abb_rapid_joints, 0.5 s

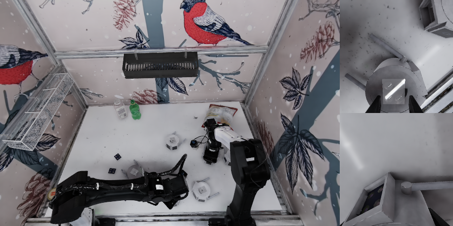R joints 9 108 70 -52 1 -62, 329 -258 31, -1 -1 -100, 94 -34 -1, 78. L joints -74 101 69 -43 -8 -30, 119 -43 73, 20 -19 -96, -70 -71 0, 34. Camera -97 -62 895, 65 2 -76, 0 -100 -3
T_ROB_R: MoveAbsJ [9.5,108.1,70.0,-51.8,1.0,-61.6], vmax, fine, tool0;
T_ROB_R: g_MoveTo 77.6;
T_ROB_L: MoveAbsJ [-74.4,101.0,68.6,-43.2,-7.7,-29.5], vmax, fine, tool0;
T_ROB_L: g_MoveTo 34.3;

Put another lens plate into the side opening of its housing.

T_ROB_R: g_MoveTo 65.9;
T_ROB_L: MoveAbsJ [-74.0,101.5,68.5,-42.8,-7.6,-29.2], vmax, fine, tool0;
T_ROB_L: g_MoveTo 35.7;
